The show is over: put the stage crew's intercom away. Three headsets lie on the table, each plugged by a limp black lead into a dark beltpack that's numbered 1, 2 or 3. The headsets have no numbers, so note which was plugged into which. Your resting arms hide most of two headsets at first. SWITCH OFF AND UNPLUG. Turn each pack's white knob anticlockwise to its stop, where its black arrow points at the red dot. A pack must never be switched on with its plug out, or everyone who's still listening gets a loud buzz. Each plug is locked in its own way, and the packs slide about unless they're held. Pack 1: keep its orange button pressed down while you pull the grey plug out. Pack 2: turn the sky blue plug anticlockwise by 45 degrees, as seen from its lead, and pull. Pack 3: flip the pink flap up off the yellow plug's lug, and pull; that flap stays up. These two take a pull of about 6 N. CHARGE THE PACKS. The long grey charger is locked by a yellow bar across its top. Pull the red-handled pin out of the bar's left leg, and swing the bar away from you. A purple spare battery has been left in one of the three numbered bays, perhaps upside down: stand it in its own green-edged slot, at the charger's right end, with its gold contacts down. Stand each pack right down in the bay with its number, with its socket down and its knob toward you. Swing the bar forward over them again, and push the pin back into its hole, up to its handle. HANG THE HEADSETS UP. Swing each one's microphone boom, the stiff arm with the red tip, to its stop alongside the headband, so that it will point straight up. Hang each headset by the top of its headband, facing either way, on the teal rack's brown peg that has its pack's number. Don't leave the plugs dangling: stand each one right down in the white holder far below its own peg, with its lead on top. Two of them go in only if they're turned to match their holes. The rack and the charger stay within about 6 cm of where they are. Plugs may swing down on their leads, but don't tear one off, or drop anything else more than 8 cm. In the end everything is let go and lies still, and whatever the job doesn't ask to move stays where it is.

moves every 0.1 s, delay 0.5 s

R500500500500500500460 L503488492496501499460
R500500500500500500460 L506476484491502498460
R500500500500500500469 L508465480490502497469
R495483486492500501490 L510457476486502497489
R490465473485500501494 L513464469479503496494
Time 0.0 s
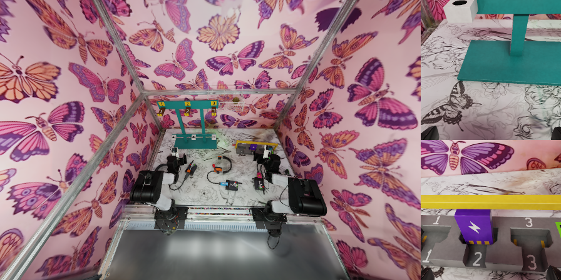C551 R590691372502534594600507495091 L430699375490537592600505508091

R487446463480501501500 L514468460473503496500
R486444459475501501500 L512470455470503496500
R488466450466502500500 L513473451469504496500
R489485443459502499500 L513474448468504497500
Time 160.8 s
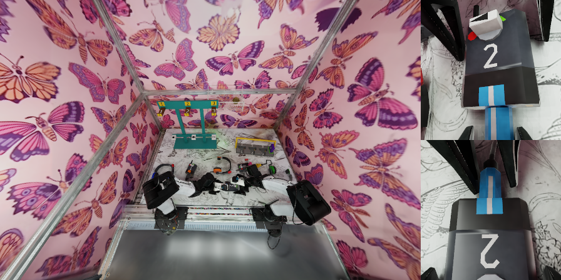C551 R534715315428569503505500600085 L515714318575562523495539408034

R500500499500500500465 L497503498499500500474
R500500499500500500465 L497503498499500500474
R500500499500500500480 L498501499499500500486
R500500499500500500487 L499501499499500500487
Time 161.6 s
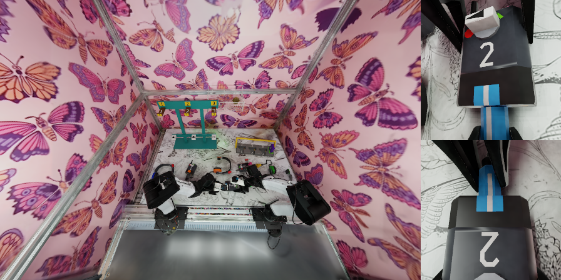C551 R534715316428569504505500600064 L515715318575562523495539408021

R508508496497502495490 L497504497476501502490
R509509496497502494490 L495506497472501503490
R510510497497503494490 L494507496470500504490
R511511496497503493490 L492509495469499505490
R514513495496504492490 L489511493469498507490
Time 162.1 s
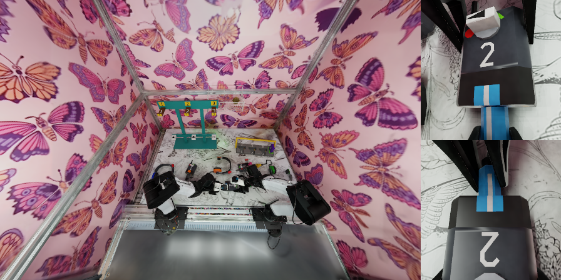C551 R534715315428569504505500600064 L515715318575563520496535406021

R516515494495504490490 L486514492468497508490
R519518492494505489490 L482517491468496510490
R521521490493505487490 L479520489468496512490
R524523489493506485490 L477521488471495514490
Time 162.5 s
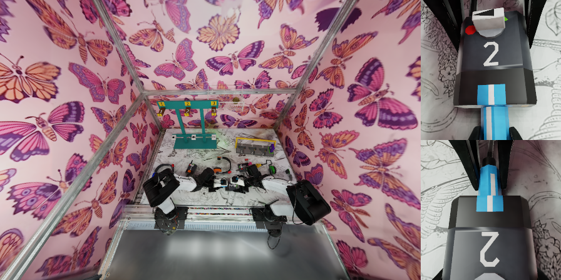C551 R534715315428569504505500600064 L515715318575566501494508401021

R526525488492506484490 L474523488473495515490
R528527487491507483490 L473524487476494516490
R530528486491507482490 L472525486477494517490
R530528486491507482490 L473525487479495516490
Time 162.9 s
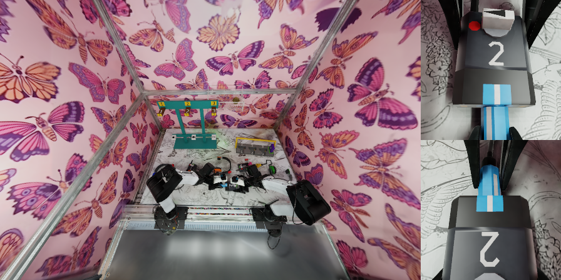C551 R534715315428569504505500600064 L515715318574565484494482402021

R530528486491507482490 L475524487480496516490
R530528486491507482490 L476523487480496515490
R530528486491506482490 L476523487480496515490
R530528486491506482490 L477523487481496515490
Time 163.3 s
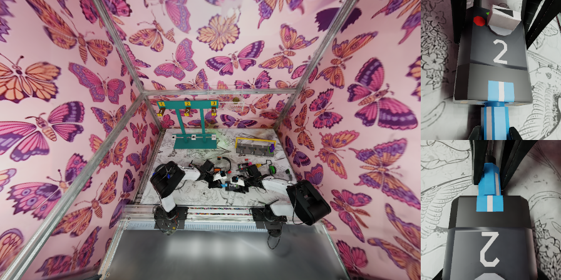C551 R534715315428569504505500600064 L514715317574562473495465406021

R530528487492506481490 L477523486482495516490
R530528487492505481490 L476524486487495517490
R530528487493505481490 L476525485492495517490
R530528487493505481490 L476526485495495517490
